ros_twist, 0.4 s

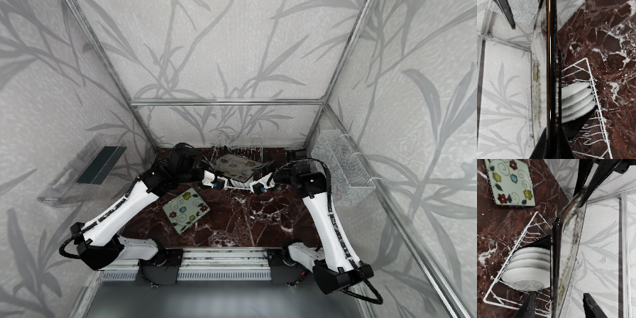R 241 -138 366, 41 76 -50, 53 25 81, 42. L 250 7 356, 40 -73 -55, -64 20 -74, 7. Camera -127 -72 905, 64 1 -77, 0 -100 -1

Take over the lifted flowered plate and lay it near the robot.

right_twist: {linear: {x: 0.017, y: 0.034, z: -0.024}, angular: {x: 0.01, y: 0.00, z: 0.00}}
right_gripper: {position: 0.042}
left_twist: {linear: {x: 0.001, y: 0.001, z: 0.001}, angular: {x: 0.00, y: 0.00, z: 0.00}}
left_gripper: {position: 0.000}
